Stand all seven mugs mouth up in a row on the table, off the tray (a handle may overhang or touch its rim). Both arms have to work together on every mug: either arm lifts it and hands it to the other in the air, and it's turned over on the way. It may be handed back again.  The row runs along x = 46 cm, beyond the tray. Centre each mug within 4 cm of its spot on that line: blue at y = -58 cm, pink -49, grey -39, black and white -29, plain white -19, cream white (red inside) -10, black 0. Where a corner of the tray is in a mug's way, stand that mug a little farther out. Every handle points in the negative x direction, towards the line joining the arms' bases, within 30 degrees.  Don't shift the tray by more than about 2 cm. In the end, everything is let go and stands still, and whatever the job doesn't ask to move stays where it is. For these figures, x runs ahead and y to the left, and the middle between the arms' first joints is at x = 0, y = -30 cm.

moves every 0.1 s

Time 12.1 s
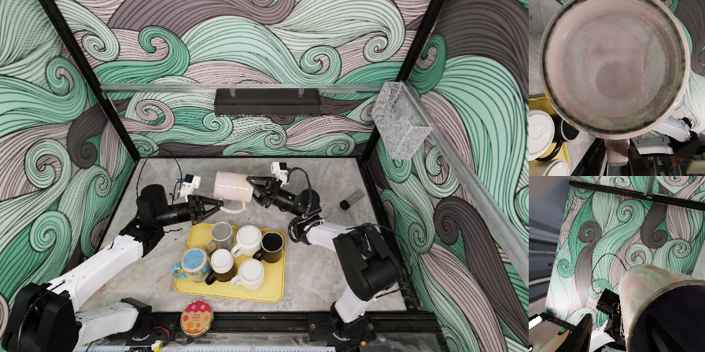C551 R485648363409472531480594526048 L469657349594514532522405477018

R500505505
R500504504
R500504503
R500502502
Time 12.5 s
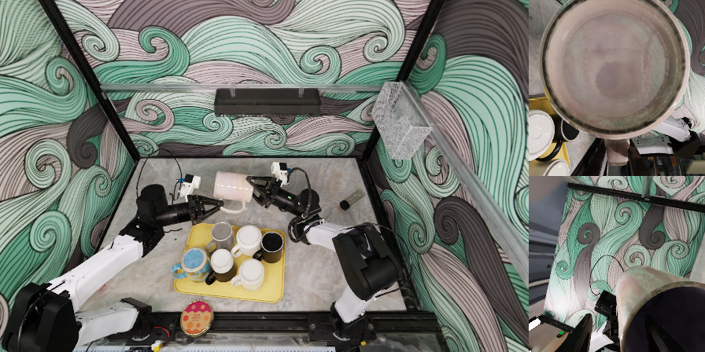C551 R485649364409473532480595525048 L469657349594514532522405477018

R500501502
hold
hold
R501499500500500500460
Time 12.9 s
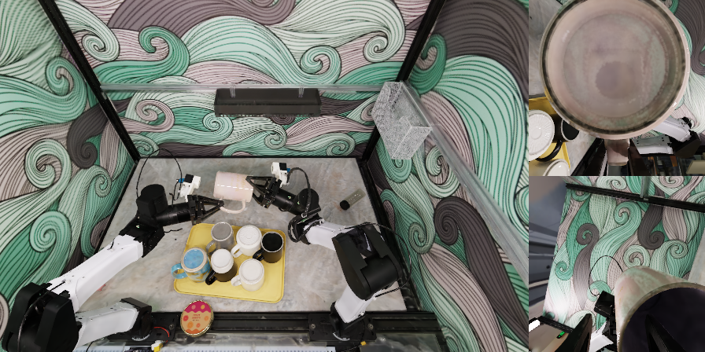C551 R485649364409473532481595524039 L469657349594514532522405477018

R501499500500500500460
R501500500500500500470
R500498499499499501488 L500502501
R500500499497499501491 L500503501503499502490
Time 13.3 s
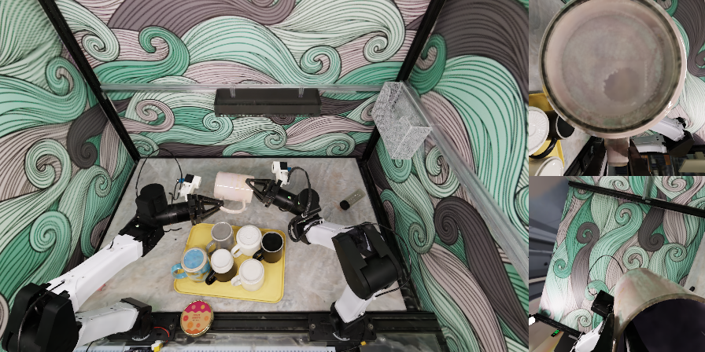C551 R485649364409473532482594529008 L469656349594513531520404480018

R500501500495498501492 L499503502504499502490
R500501500495498501492 L499503501504499502490
R499501500495498501492 L499503501504499502490
R499501500495499501492 L499503501504499502490
R500501500496499501492 L499503501504499502490
R500501500496499501492 L499503501504499502490
R499501500496499501492 L499503501504499502490
R500501500496499501492 L499503501503499502490
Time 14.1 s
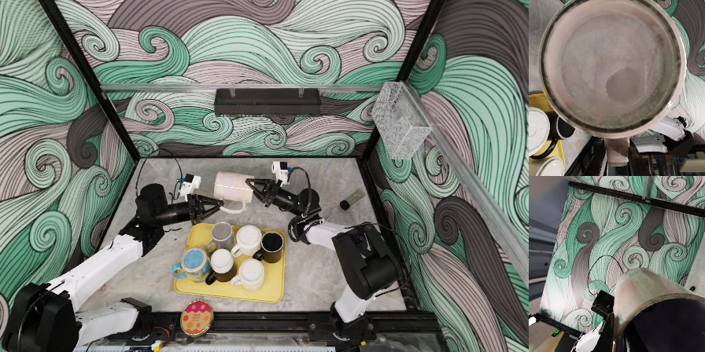C551 R485649364409473532482594529008 L469656349594513531520404479018

R500501500496499501492 L499503501503499502490
R500501500496499501492 L499503501503499501490
R500501500496499501492 L499503502503499501522
R500501500497499501492 L499503502503499501522
